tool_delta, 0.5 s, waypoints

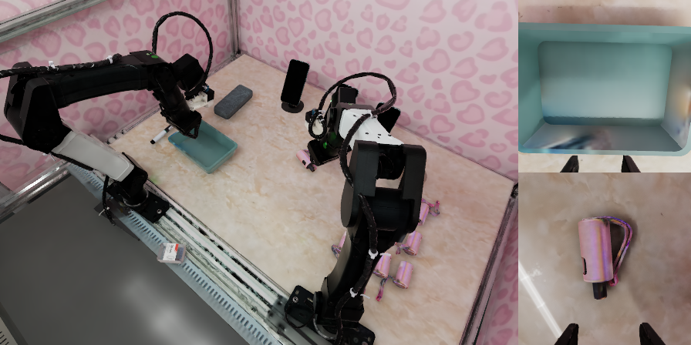R 179 650 518, -12 94 31, 91 -2 41, 40. L -202 619 588, 12 98 14, 76 0 -65, 28. Camera 733, 0 81 58, 100 0 0

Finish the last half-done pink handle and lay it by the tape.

R516492513504503495499 L500500500500500500501
